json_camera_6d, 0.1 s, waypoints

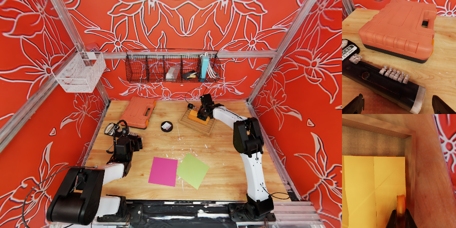R 211 -4 976, -7 7 99, 42 -90 10, 8. L -234 148 813, -10 -37 93, 99 -11 6, 87. Camera 790, -1 -65 -76
{"right": {"position": [0.211, -0.004, 0.976], "rotation": [-0.904, -0.427, -0.035, 0.422, -0.901, 0.099], "gripper": 0.008}, "left": {"position": [-0.234, 0.148, 0.813], "rotation": [-0.083, -0.924, -0.374, 0.992, -0.114, 0.059], "gripper": 0.087}}

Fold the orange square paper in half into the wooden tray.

{"right": {"position": [0.210, -0.004, 0.976], "rotation": [-0.904, -0.427, -0.031, 0.422, -0.901, 0.101], "gripper": 0.000}, "left": {"position": [-0.235, 0.148, 0.813], "rotation": [-0.083, -0.923, -0.375, 0.992, -0.113, 0.059], "gripper": 0.087}}
